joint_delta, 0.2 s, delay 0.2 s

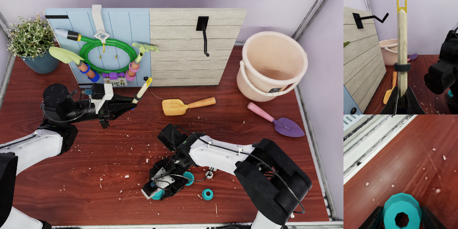R joints 44 106 54 -33 -40 -84, 143 -12 17, -42 49 -76, 76 65 -1, 52. L joints -15 97 43 54 65 6, 342 62 221, 19 -98 -1, -98 -19 -9, 11. Camera -7 -7 861, 44 -6 -90, -2 -100 5

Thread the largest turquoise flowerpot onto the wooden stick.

R500480518462500500459 L500500500500500500489
